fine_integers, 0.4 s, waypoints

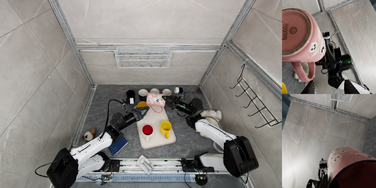R 329 -81 319, 45 88 14, 28 1 -96, 7. L 248 30 310, 50 -86 13, -38 -8 92, 43. Camera -116 68 891, 64 0 -77, 0 -100 0
32875,-8065,31882,-14521,1688,-5922,715,24809,3021,31043,14739,1159,7366,4285

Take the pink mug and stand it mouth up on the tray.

34078,-10464,31682,-17114,1639,-6169,0,21803,8018,29043,15646,1421,6771,4230
